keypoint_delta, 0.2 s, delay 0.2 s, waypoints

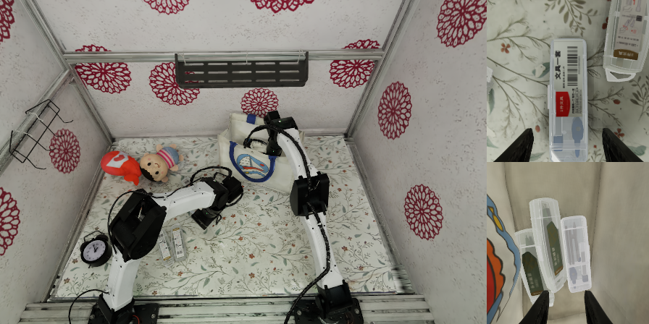R 95 802 661, -14 97 21, 31 -16 94, 36. L -148 861 448, -33 91 25, 60 0 80, 67. Camera 892, -1 77 63, 100 1 0

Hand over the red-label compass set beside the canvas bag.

R502429492455485533454469539 L502514501502501502497500494
